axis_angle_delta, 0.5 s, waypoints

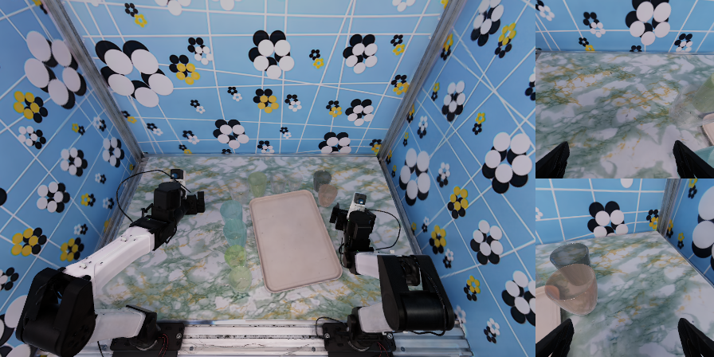R 376 -340 110, 91 -23 -34, -24 -97 0, 91. L 396 228 173, 85 -2 -52, -1 -100 3, 91. Camera -112 -50 876, 63 1 -77, 0 -100 -1

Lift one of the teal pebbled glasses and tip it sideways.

right position: 0.0 0.0 0.0
left position: -3.6 -14.0 -0.4; rotation: -0.06 0.95 0.31 38.8
